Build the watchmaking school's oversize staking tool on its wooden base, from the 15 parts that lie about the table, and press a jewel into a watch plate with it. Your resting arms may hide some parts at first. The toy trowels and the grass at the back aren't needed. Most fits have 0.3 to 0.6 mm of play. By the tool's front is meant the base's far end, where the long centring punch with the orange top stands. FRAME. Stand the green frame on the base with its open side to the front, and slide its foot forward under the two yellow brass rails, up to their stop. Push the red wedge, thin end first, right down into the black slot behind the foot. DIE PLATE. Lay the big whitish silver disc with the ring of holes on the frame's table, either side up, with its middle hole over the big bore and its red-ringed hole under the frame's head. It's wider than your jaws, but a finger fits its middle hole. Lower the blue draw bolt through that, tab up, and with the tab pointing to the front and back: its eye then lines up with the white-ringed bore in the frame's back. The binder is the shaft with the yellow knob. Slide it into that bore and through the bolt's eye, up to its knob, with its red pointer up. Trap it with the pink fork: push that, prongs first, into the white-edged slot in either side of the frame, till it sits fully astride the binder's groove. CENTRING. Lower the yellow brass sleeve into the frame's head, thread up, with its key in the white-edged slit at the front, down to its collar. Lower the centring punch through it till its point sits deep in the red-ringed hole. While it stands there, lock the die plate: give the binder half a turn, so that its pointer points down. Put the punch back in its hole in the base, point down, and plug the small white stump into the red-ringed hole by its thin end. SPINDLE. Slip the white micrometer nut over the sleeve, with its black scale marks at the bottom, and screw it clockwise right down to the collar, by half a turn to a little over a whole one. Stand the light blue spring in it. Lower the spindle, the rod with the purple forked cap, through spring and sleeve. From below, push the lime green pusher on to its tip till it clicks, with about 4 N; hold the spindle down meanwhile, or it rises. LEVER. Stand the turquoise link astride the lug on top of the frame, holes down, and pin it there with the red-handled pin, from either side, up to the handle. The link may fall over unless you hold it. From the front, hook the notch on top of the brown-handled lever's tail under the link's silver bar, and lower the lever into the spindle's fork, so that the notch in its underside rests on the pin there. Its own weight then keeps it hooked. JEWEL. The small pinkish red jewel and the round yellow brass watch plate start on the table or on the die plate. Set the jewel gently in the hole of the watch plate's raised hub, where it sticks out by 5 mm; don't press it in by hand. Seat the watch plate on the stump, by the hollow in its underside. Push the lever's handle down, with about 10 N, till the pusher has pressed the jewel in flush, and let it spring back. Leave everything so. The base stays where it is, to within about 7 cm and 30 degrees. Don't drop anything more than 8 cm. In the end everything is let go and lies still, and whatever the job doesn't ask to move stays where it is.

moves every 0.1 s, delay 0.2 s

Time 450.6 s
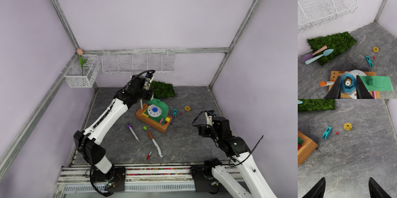C551 R580670337495571570600502506066 L502640382545555571585498448022

L499504499
hold
L500496500
L500495500
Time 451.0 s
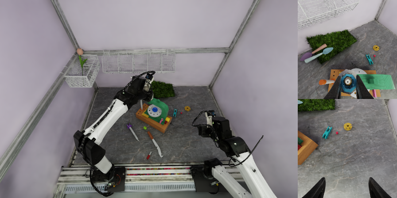C551 R580670337495571570600502506066 L502642381544557570585498448022

L500495500
L500495500
L500495500
L500495500
L500495500
L500496500
L500496500
L501497501
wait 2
